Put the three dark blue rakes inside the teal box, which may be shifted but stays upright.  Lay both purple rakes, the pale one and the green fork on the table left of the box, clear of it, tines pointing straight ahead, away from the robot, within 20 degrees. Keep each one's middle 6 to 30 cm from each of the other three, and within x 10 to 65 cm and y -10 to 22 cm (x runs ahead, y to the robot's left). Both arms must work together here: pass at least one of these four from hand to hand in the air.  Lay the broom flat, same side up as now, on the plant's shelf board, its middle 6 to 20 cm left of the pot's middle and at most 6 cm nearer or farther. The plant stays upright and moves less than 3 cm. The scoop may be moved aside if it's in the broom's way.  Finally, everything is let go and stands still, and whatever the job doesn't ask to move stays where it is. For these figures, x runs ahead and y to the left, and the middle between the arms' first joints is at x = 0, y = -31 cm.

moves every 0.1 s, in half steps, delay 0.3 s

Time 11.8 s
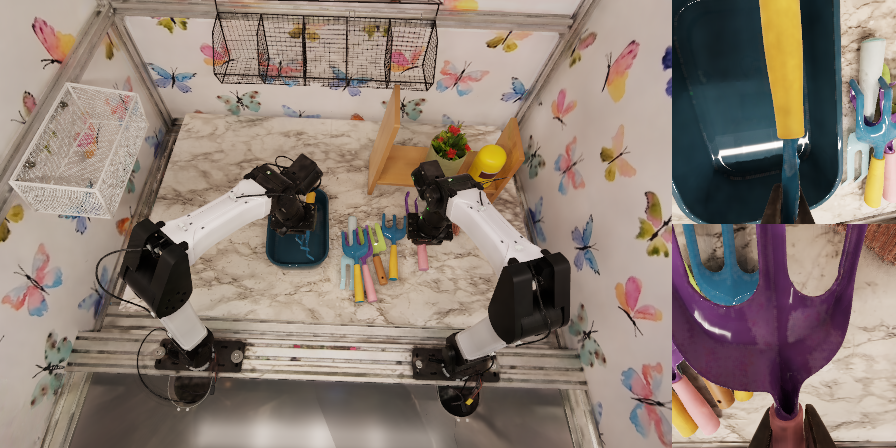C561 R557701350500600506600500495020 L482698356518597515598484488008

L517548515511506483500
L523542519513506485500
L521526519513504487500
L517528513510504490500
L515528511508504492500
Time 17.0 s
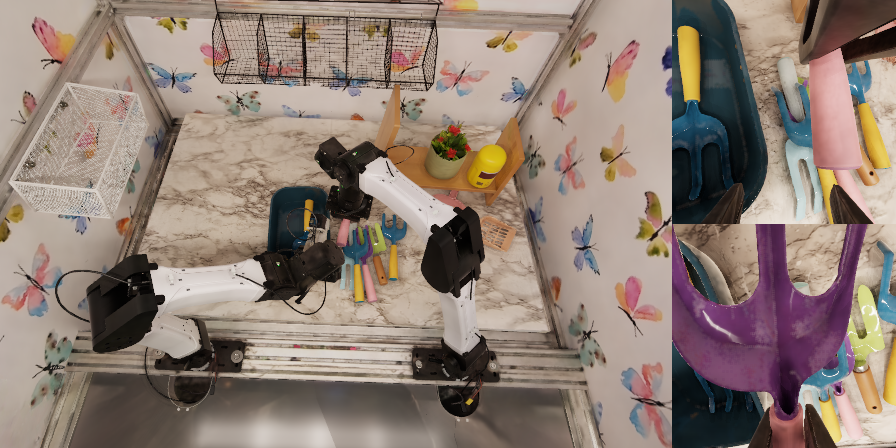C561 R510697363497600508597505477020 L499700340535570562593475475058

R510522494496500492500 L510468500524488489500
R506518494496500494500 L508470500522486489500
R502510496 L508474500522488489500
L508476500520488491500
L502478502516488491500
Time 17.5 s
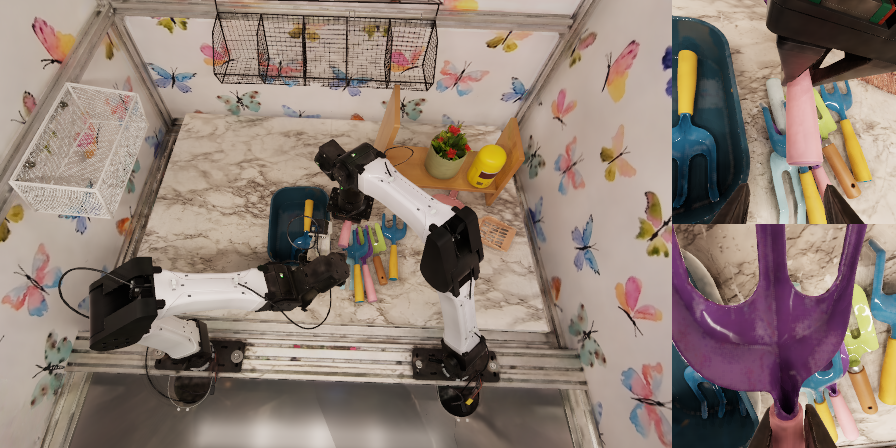C561 R512698363501600506597501476020 L503696339537559572593472475050

L500478506512490493500
L496480508508490494500
L496482506508492494500
L496484506506492494500
L496484506506492494500
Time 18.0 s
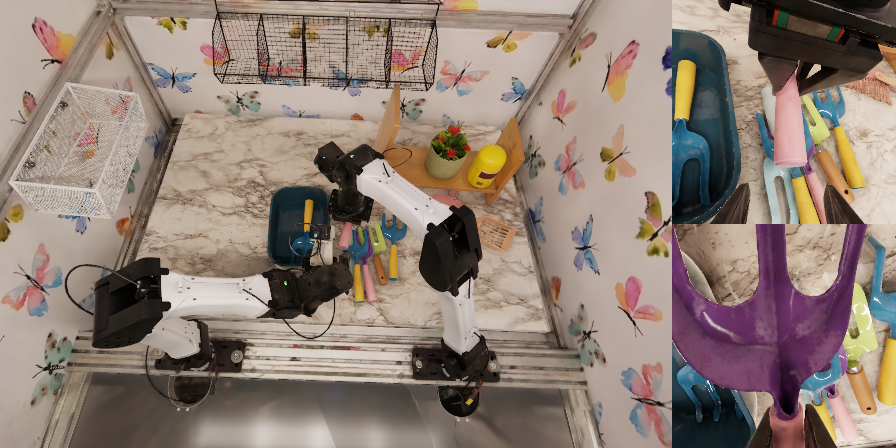C561 R512699363502600506597500476020 L505695338536553576593472475050

L498486504504494496500
L500488502504496496500
L500492500
L502492500
L502494500
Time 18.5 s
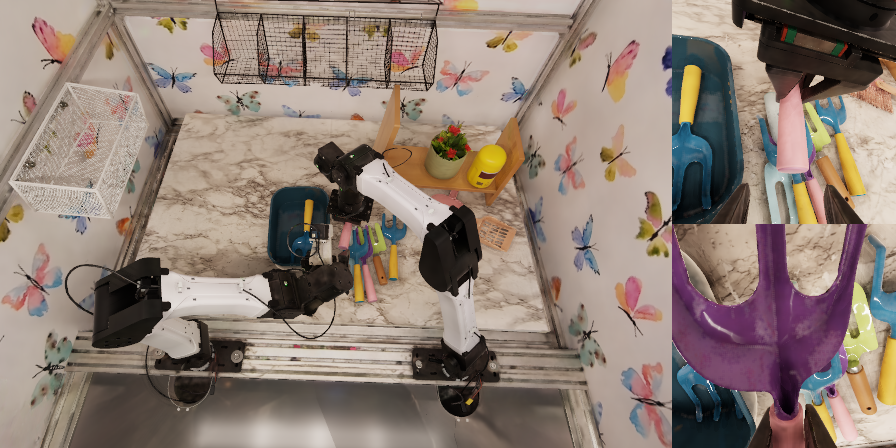C561 R512699362502600506597500476020 L504694339535551579593471477050

hold
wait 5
L509506516
L515514527
L517516529
L519524531
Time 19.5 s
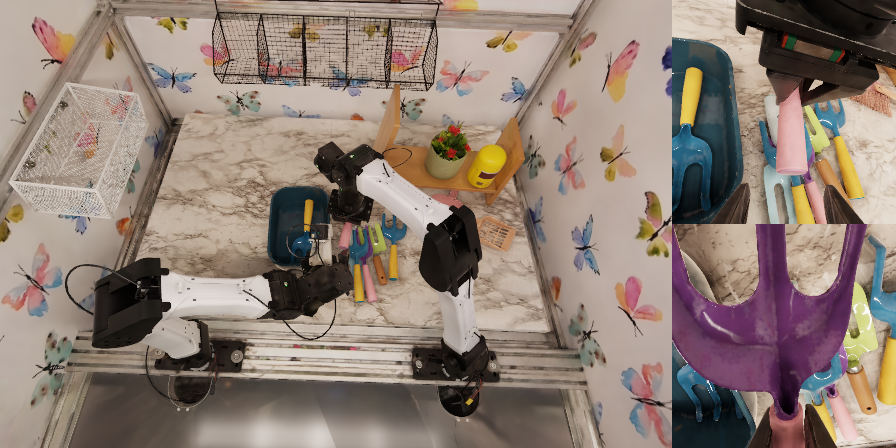C561 R512699362502600506597500476020 L504693339535550579593471478050

L521520527
L523516525
L523512523
L519510517
L519510517
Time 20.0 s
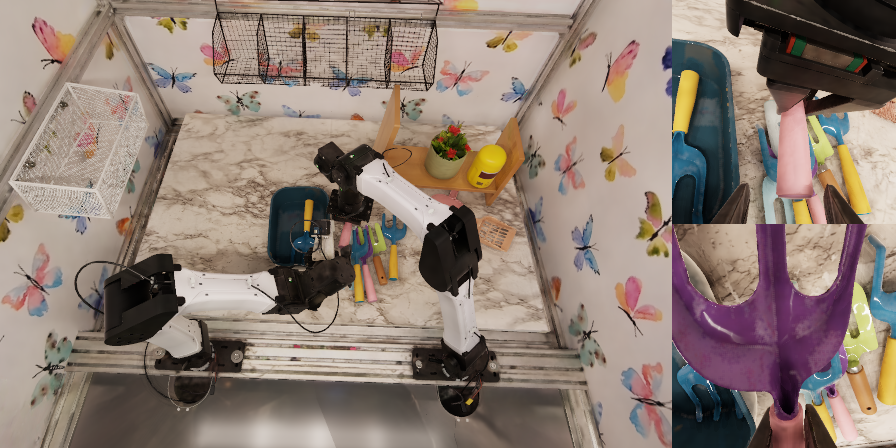C561 R512699362502600506597500476020 L506696343534550580593470479050

L517512517
L517514519
L515514517
L515512515
L513510511
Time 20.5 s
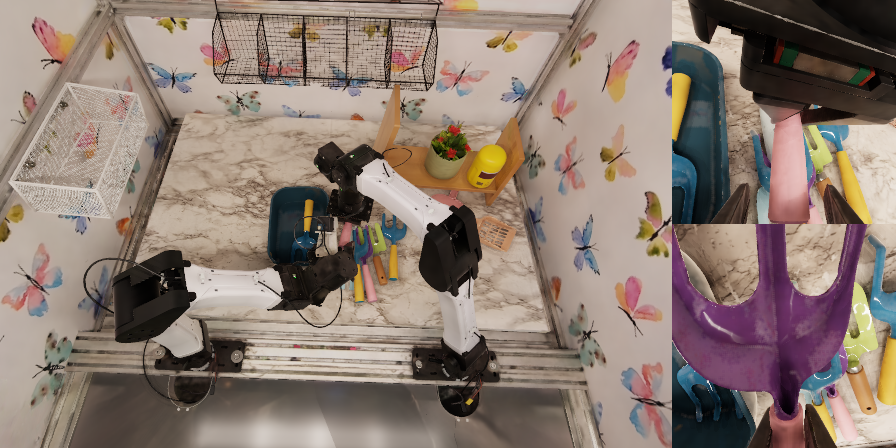C561 R512699362502600506597500476020 L508697346535549580593470479050

L510508510
L508508508498504502493
L508508508498504502493
L508508508498504502486
L506508506498502502486
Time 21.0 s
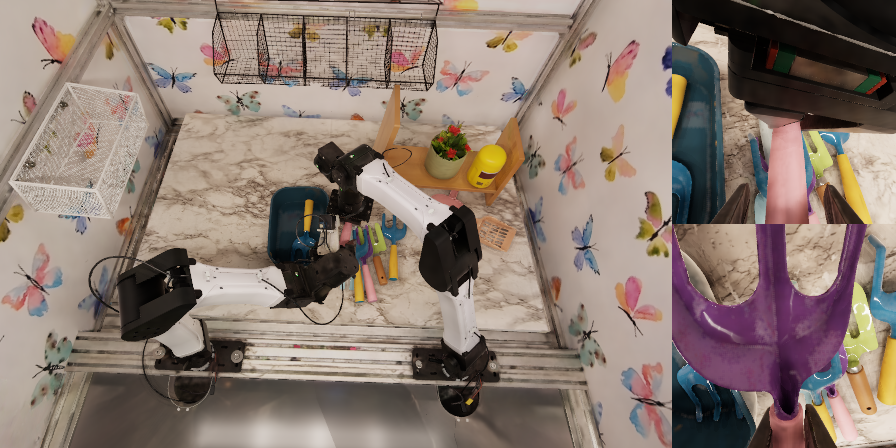C561 R512699362502600506597500476020 L508697347535549580593469478050

L504506502498502502486
L502502500500502502486
L502500500500500500486
L504498498500500500486
L502498498500500500493
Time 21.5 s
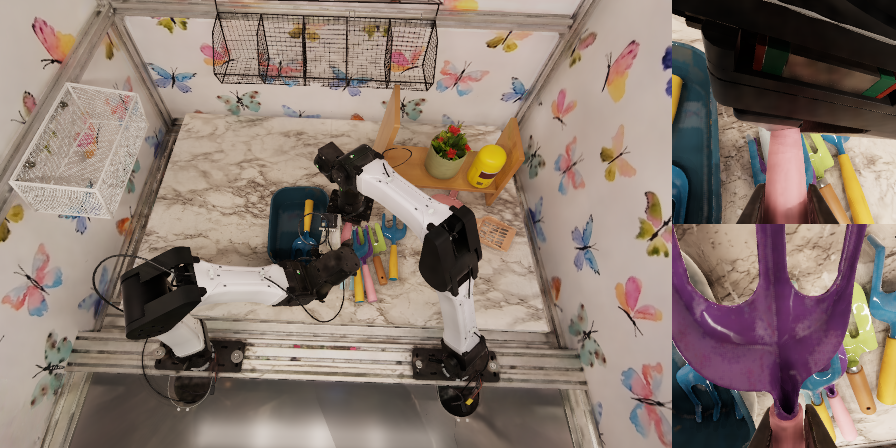C561 R512699362502600506597499476020 L509698348535550579593470478027

L502498498500500500493
L502498500500500500493
hold
hold
hold
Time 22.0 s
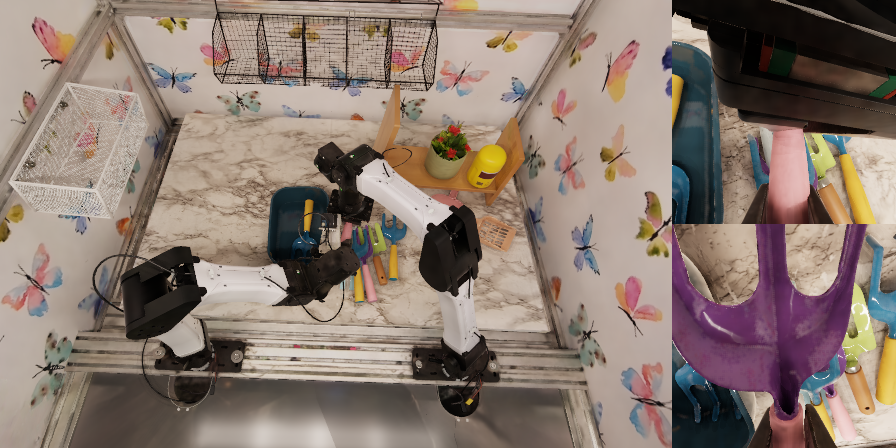C561 R512699362502600506597499476020 L509699348535551579593471478024

R500500502500500500527
R500500500500500500527
R500500500500500500517
L496502500
L496504500
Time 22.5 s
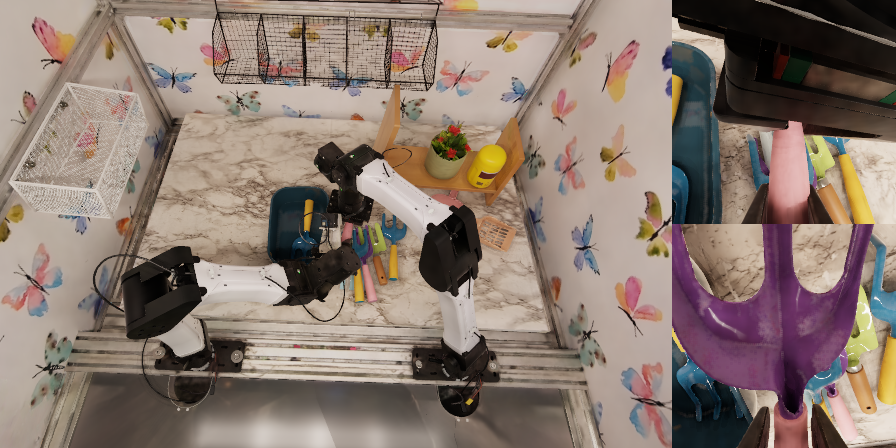C561 R512699362501600505597500476037 L509698349535551579593471478024

L496504498
R502472506502500510500 L496502498
R503446512505500520500 L496502500
R507440514507500522500 L478504503
R511442516509498520500 L460506508
R515460513509498514500 L434508511
R514478509506496508500 L419498518
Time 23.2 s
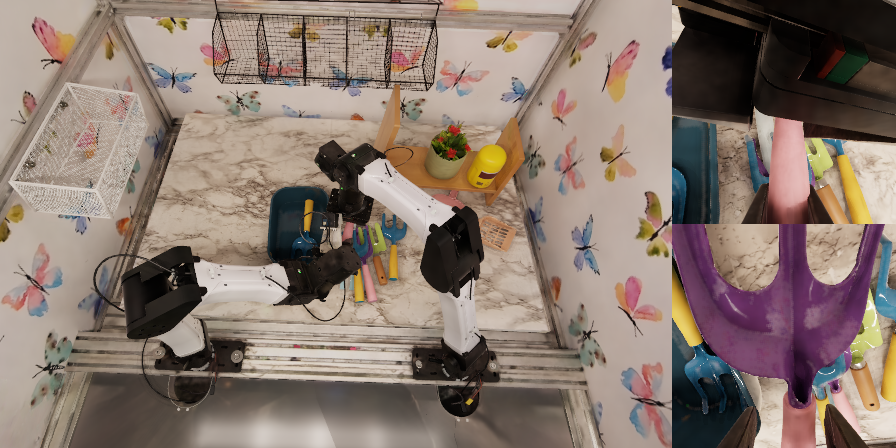C561 R511698362499600505597503476045 L510698349535551579593470478024

R514490505504496506500 L423488517502502494490
R534500504508496502500 L427484519504502494490
R554504504514494499500 L429488519
R566502503518494497500 L429490519
R577498511524494495500 L429488521502504500490
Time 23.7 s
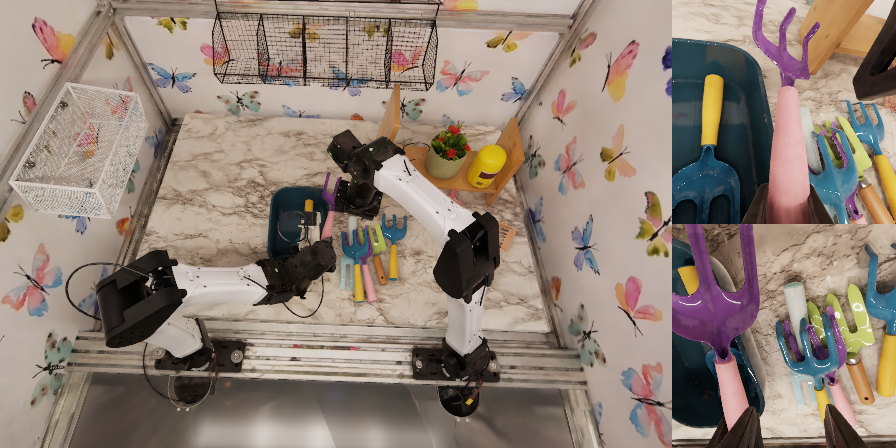C561 R514691363490599509596512476045 L495701351532552579594472480024

R581498516530492493500 L431486521502504500490
R583504518530492491500 L435486521500504502490
R587504518530490491500 L454494512
R587502522532490491500 L476500501498506502490
R585502520532490491500 L490506492498508502490
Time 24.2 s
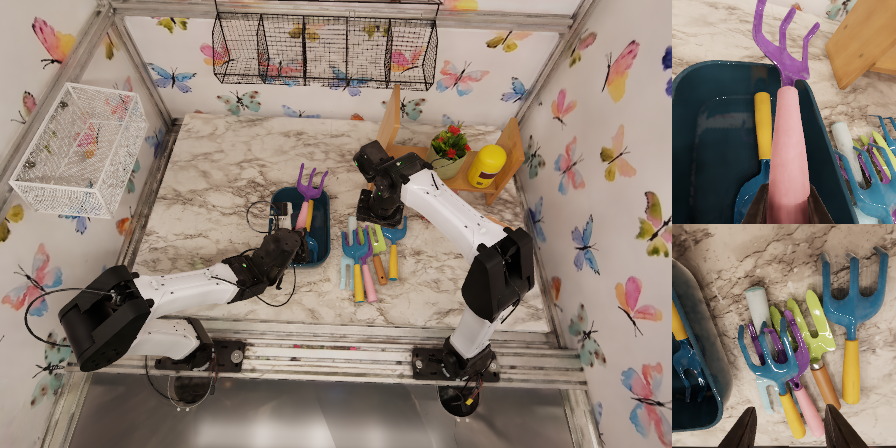C561 R526692359491598515597512479045 L481700357530551580594472482024

R587502520532490489500 L476506497496506504490
R587502520532488489500 L458500508498502504490
R585502520532490489500 L450496512
R585502520532488489500 L441498515498500504490
R585500520532488489500 L433502517498502506490
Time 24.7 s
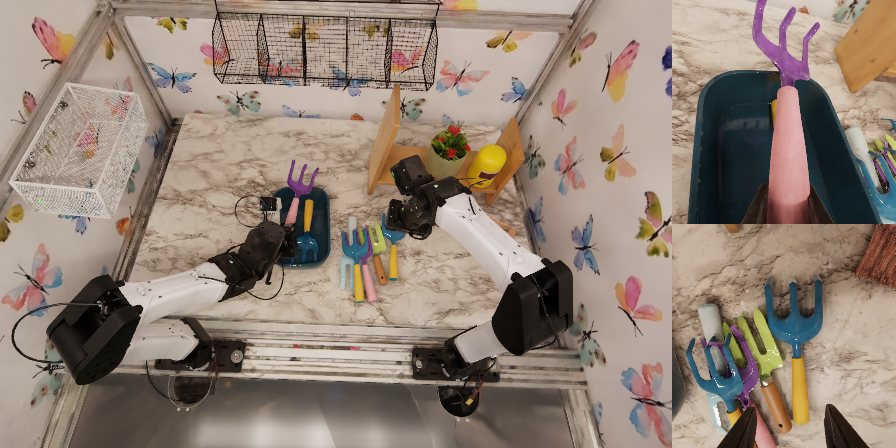C561 R543694358494596529598511484045 L474699359530552580595473482024

R583500518529488487500 L429502519498502506490
R583500518530486489500 L431502517496504506490
R581500518530484489500 L435502515496506506490
R579500516530484491500 L441502515498508504490
R577498517530484491500 L464500508498510502490
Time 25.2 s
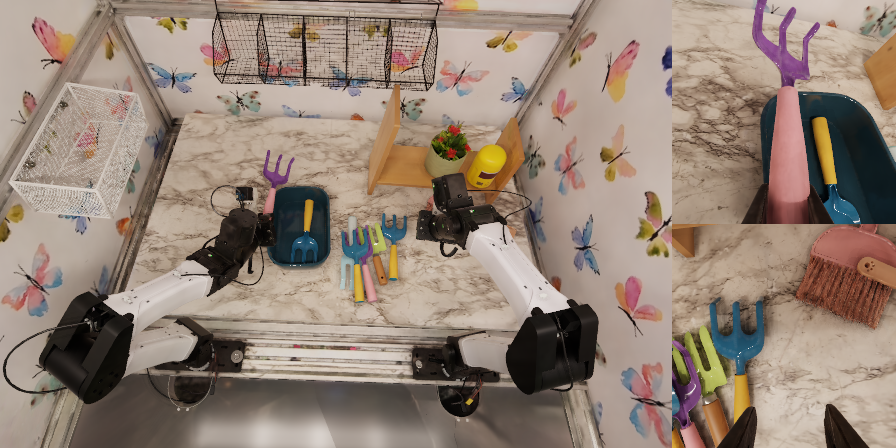C561 R562696356499591542599507487045 L460697366524552582596476488024

R577496519532482491500 L488498501500510500490
R573496519532482489500 L502498496500512500490
R543492522526482491500 L478500507500508500490
R515488523518482493500 L451502516500502502490
R499484526514484497500 L431510525500500504490
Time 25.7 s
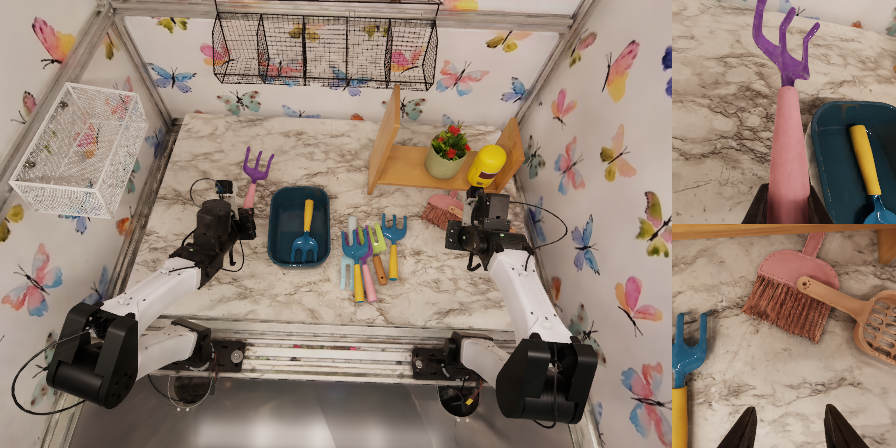C561 R582699354503583555599503489045 L447698370520554582597479490024

R499486522510490498500 L433514529502502504490
R499490518508494500500 L441510531504506504490
R501490518508496500500 L445508534508508502490
R501492514506496500500 L446506538510508504490
R502496510 L446504542512508503490
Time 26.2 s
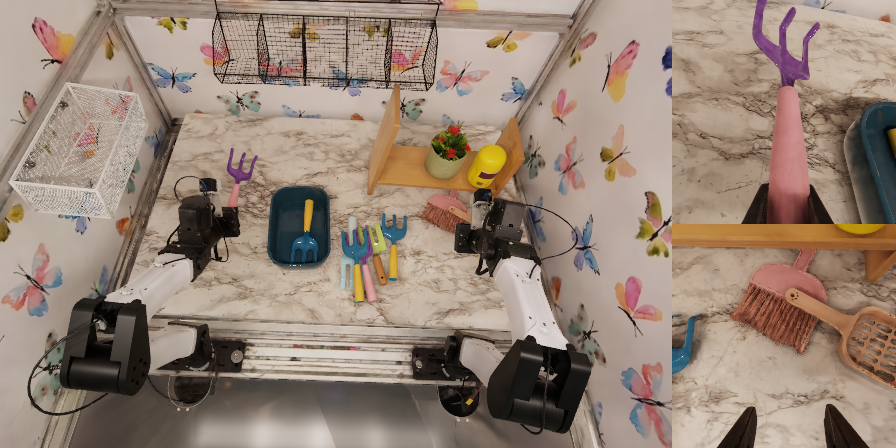C561 R585698355502580561600501496045 L433703373514558580598482495024

R504498506 L446502544514508503490
R502500504 L444498549516506503490
L444498549516506505490
R500496502 L442502549516506505490
R500496502 L442502549516506505490
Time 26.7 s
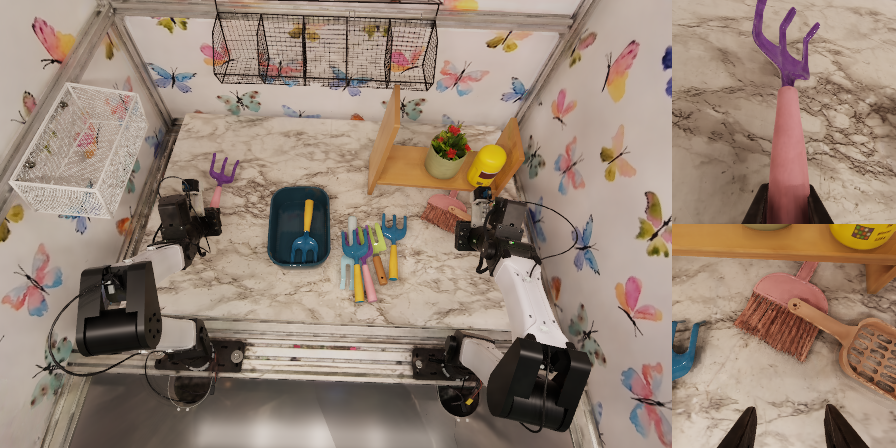C561 R585698357501578563600501498045 L419711377511561578599484499024

R500496502 L446502544516506505490
L464494538514506505490
L475492533514508503490
L481494529514508503490
L481500525512506501490
